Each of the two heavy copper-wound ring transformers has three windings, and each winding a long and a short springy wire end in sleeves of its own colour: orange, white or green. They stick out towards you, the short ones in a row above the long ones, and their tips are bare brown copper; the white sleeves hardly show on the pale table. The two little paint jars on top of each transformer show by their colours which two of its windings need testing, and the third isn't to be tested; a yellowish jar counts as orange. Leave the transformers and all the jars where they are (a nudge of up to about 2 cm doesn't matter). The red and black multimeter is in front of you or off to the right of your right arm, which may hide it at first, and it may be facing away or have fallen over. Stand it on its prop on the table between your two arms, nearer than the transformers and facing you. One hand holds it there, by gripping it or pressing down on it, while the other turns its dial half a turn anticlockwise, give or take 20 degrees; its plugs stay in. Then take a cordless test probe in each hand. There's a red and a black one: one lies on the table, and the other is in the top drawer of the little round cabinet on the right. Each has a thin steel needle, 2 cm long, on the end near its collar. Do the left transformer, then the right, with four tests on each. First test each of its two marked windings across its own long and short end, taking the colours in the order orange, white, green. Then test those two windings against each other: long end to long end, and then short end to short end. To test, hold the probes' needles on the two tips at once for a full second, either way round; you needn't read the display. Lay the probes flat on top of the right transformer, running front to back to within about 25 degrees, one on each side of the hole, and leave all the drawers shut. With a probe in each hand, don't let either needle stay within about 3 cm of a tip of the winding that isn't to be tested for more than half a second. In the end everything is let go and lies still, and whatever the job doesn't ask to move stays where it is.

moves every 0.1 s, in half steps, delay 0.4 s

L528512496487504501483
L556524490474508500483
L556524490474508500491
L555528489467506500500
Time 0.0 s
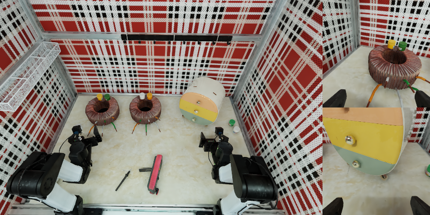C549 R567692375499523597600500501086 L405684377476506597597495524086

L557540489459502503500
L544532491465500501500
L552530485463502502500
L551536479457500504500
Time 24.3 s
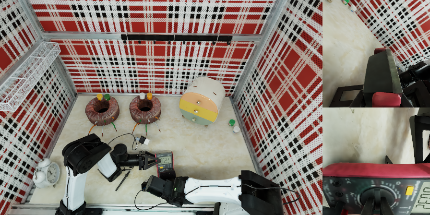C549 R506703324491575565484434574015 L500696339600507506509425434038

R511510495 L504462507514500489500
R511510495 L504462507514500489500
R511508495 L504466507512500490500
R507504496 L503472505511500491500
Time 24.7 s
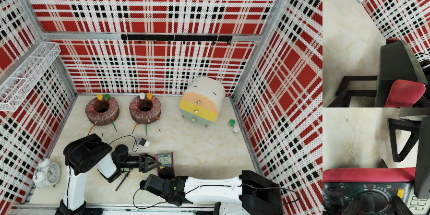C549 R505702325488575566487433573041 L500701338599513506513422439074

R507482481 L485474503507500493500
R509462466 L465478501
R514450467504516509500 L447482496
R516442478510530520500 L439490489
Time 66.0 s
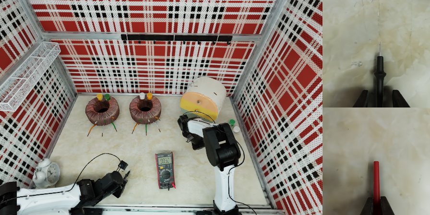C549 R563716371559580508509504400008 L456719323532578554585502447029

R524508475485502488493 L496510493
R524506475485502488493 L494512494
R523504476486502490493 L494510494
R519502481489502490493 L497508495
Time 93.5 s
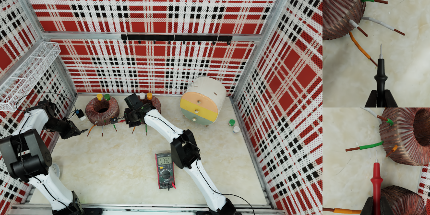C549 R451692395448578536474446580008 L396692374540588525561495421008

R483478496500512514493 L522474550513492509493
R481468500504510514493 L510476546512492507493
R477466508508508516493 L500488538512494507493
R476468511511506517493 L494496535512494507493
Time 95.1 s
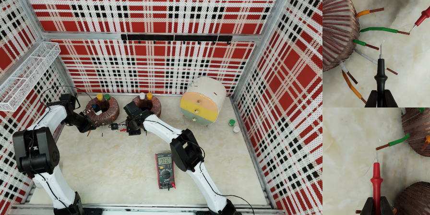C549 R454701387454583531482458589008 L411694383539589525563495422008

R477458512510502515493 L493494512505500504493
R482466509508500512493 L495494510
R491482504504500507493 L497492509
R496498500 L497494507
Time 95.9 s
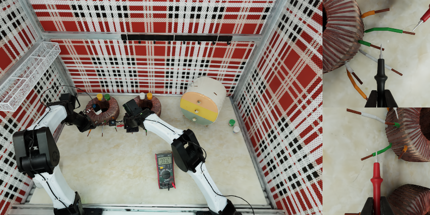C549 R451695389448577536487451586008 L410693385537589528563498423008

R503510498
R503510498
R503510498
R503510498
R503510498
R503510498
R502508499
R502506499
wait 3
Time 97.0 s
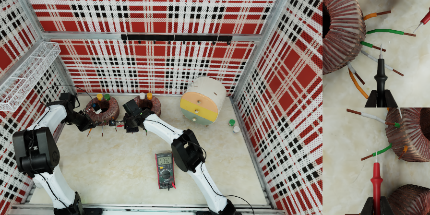C549 R451695389448577536487451587008 L410693385536589529563499423008

R502516499 L501514502
R502526499 L501526502
R500532500 L500534500
R496516505 L502530499
R493510507 L502530496
R493510507 L502528499
R496518505 L502530496
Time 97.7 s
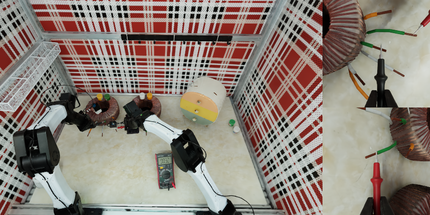C549 R452698388449579534486453587008 L410694385536589528563499423008

R496520505 L502532496
R496520505 L502532496
R494516506 L502528496
R496514505 L502522496
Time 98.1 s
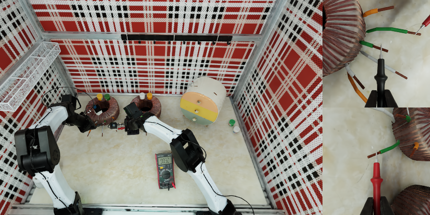C549 R452700388449579535487453587008 L410697386536589528563499423008

R496510505 L502518496
R497512502 L503516493
R497512502 L502518492
R498512501 L503518491
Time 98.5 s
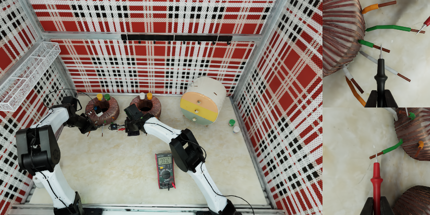C549 R452702388448578535487452587008 L410699386536589529563499423008

R498510501 L503518491
R498512501 L503514491
R500512500 L503510493
R500512500 L502508492
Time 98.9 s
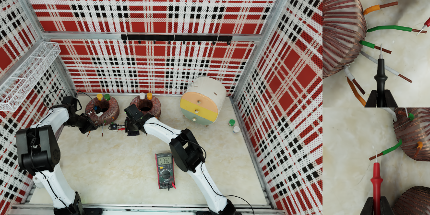C549 R451702388448578536487452587008 L410700386536588529563500423008

R500510500 L500506493
R502510499 L500506493
R502508499 L500504496
R502504499 L500504496
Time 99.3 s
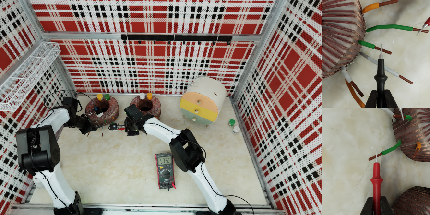C549 R451702389448577536487451586008 L410701386537588530563500422008

R502504499 L500504496
R502504499 L500504496
L500502496
L501502497
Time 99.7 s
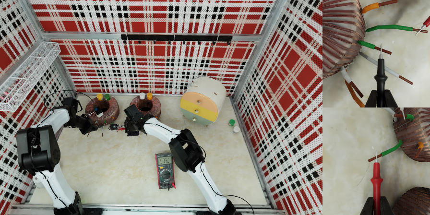C549 R451703389448577536487451586008 L410701386537588530563500422008

L500502496
L501502497
hold
L498502497
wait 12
L501466502
L501432502
L488412496
L477402493507500500493
L458422482512502500493
L436434474516502499493
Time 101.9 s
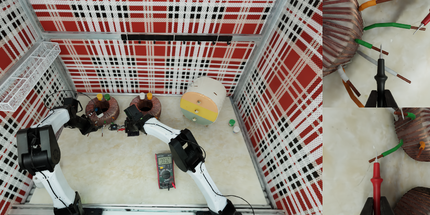C549 R451703388448578535487452587008 L410700385537589527563498422008

L432440475519502500493
L433444474523504499493
L439448472523508499493
L443452475523508499493
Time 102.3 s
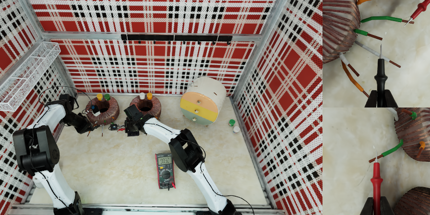C549 R451703388448578536487452587008 L406695380536591521564492423008

L461470487525508498493
L480484499525508498493
L494490509525508498493
L496486527528508499493
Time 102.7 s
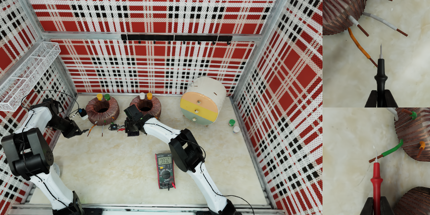C549 R451703388448578536487452587008 L393693373535592521566492425008

L495482537531504499493
L496482538531504499493
L497484535528502499493
L496484538528502499493
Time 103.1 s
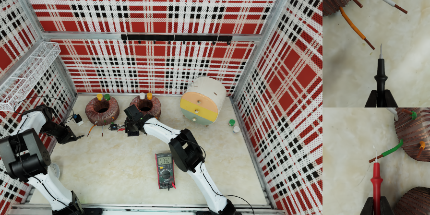C549 R451703388448578536487452587008 L389697367536592517564489424008

L496484538528502499493
L498486537526500500493
L497484535525500498493
L497478535525500498493
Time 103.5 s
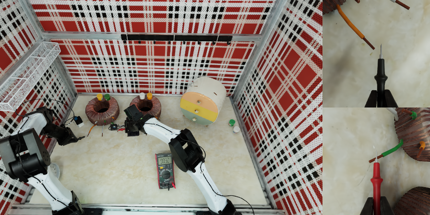C549 R451703388448578536487452587008 L389700367536591519563491423008

L496472538525500498493
L497472535523500499493
L497472535522500498493
L498472534522500498493
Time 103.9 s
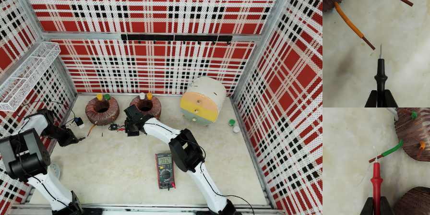C549 R451703388448578536487452587008 L389702367536591519563492423008

L498472530521500499493
L498476523516500499493
L498478516512500500493
L498482508508500502493
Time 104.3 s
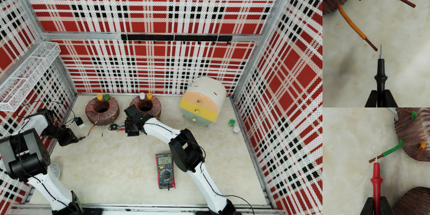C549 R451703388448578536487452587008 L389702368536591522563494423008

L498486504
L498492501
hold
hold
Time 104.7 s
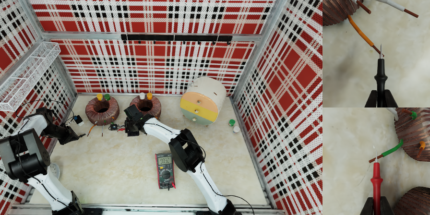C549 R451703388448578536487452587008 L389701371537589527563498422008

hold
L496506498
L493510497
L493520497
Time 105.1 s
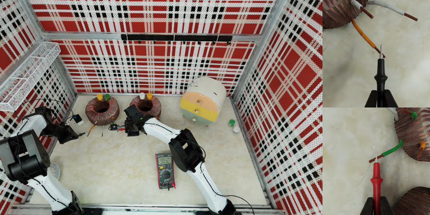C549 R451703388448578536487452587008 L389699372537588529563500422008

L495530496
L500538496
L500542493
L501540494
L501540494
L501544494493500497493
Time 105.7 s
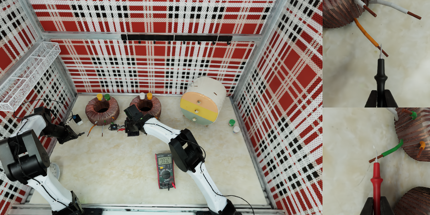C549 R451703388448578536487452587008 L388700372536588531563502423008

L502546492493500497493
L502544492492500495493
L503540491491500497493
L503534491492500495493
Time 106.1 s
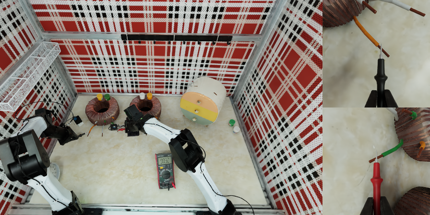C549 R451703388448578536487452587008 L388702372535588532563503422008

L503530491492500495493
L505530490492500495493
L505530490491500497493
L505526490492500495493
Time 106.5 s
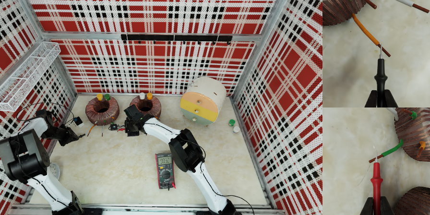C549 R451703388448578536487452587008 L388704372535588532563503422008

L503516493
L502508496
L501504497
L501504497
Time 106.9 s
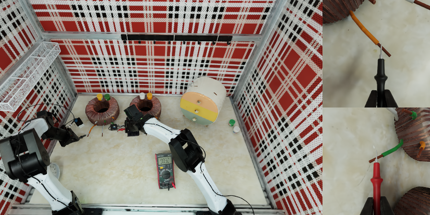C549 R451703388448578536487452587008 L388706372536588531563501422008

L499504498
L499504498
L499502498
hold
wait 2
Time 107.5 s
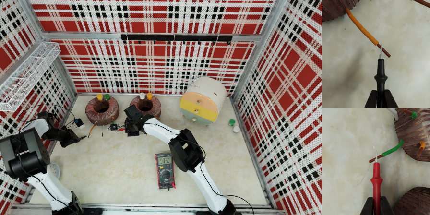C549 R451703388448578536487452587008 L388707371537588530563500422008

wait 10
R500474500 L499468498
R500450500 L499436498
R499426503 L498406501
R498410504 L499384503
R498418511507498503493 L521390510
R499436517510498501493 L541402519
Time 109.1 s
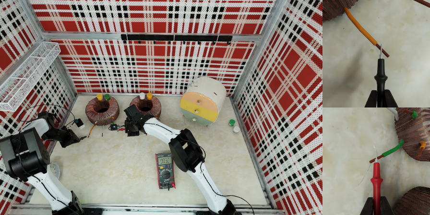C549 R451703388448578535487452587008 L389707371537588528563498422008

R501464528514498500493 L564434530
R500476540518496503493 L581456541
R499482543521496503493 L575466542
R495480551523496507493 L564468547507494500493
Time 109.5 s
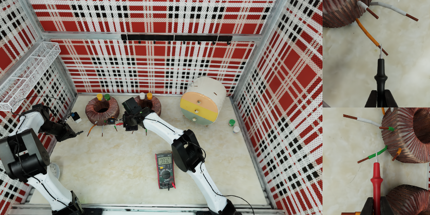C549 R450691390447576537487450586008 L388695373536589528563498423008

R494474554525498510493 L551468553511492502493
R495470555526498512493 L543470553513492501493
R495468551525500510493 L537474550513494501493
R495476541520500509493 L528478544510494501493
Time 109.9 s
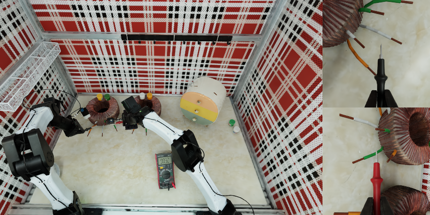C549 R449691392447576539484446583008 L400692376538590523561495421008

R496488534516500506493 L518488539510494501493
R499494532513500506493 L512496533509496499493
R501494531513500506493 L508502528509496499493
R502496529512500507493 L509504525509498499493
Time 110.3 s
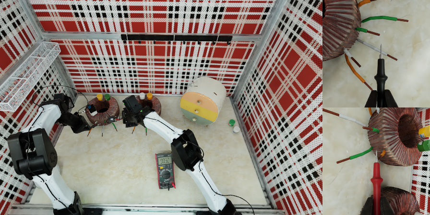C549 R448689397445570545484438577008 L407690380537590524561496421008

R504496528512500507493 L512508523509498499493
R503498527510502505493 L515512519508498497493
R502496525509502506493 L514512517506498498493
R502492522509502506493 L511506517506498498493
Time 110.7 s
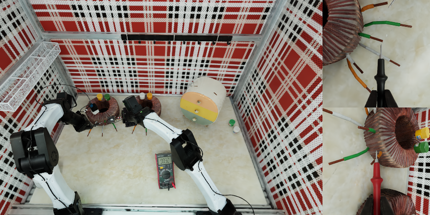C549 R447690399444568547484435574008 L408691382536590525563497422008

R503490519508502505493 L511498517506500498493
R505490518508502505493 L510496515506500498493
R505486518506502506493 L509496513506500498493
R505488518506502506493 L509494513506500498493
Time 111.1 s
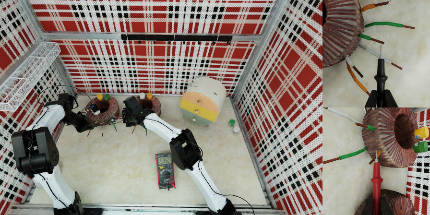C549 R447691400443567548484433573008 L408693383536590526563497422008

R505488516505502504493 L508494512506500498493
R504490509 L505496508
R499494503 L503496505
R499496498 L504498502
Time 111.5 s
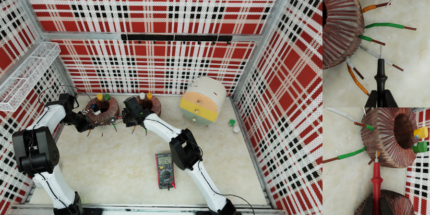C549 R447691401443566549484432572008 L409694384536590526563498422008

R498496497 L504498500
R498496497 L503498498
R499494498 L503498498
R500494500 L503496498
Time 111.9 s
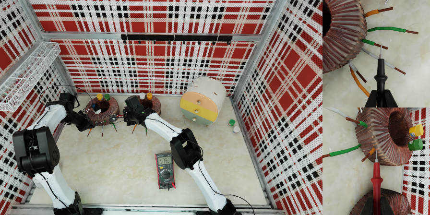C549 R448691403442564551486431571008 L409693385535589528563499423008

R500494500 L502496499
R499494498 L502496499
R500494500
R500494500
R500494500
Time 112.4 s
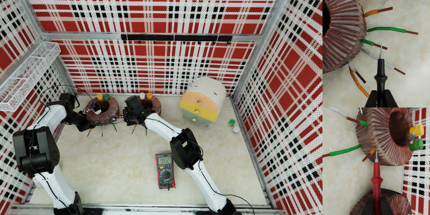C549 R448691403442564551486431571008 L409694385536589528563499423008

R500494500
R501498502 L503500501
R502502503 L505504504
R502514503 L505516504
R501524502 L505522504
R501530502 L503526505
R501534502 L500524507
R500528504 L499522510
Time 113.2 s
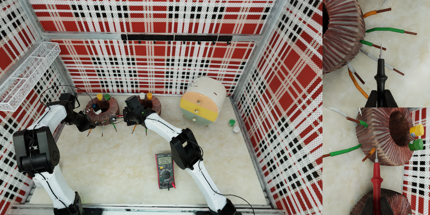C549 R448691403442564551486431571008 L410694385536589528563499422008

R499526506 L498524508
R500530504 L500526507
R499534503 L497528507
R501534502 L499526506
